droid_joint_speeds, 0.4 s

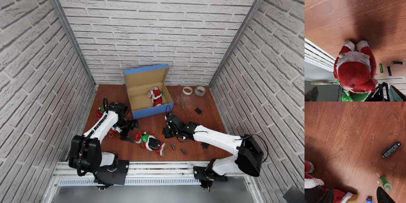R joints 55 84 55 -32 6 31, 220 -30 106, 36 31 -88, 40 -90 -16, 59. L joints -8 74 52 -71 35 -82, 169 184 128, -14 -56 -82, 97 -25 0, 93. Camera -135 83 886, 61 1 -79, 7 -100 4

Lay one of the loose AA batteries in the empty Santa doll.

[-0.17, 0.35, 0.41, -0.36, 0.07, 0.48, 0.52, 0.00, 0.00, 0.00, 0.00, 0.00, 0.00, 0.01]
